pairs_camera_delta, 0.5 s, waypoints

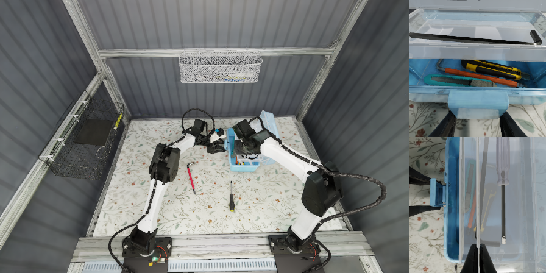R 193 61 888, 5 16 99, 100 -2 -5, 1. L 104 56 1013, 91 28 32, 0 75 -66, 47. Camera 884, -2 -63 -77

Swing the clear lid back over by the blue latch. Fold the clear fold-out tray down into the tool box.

R: position x=-2 y=+2 z=+2 rotation rx=-1.0 ry=-0.6 rz=+0.6 grip=-1 | L: position x=+1 y=-1 z=-1 rotation rx=+0.0 ry=+0.1 rz=-0.1 grip=-5
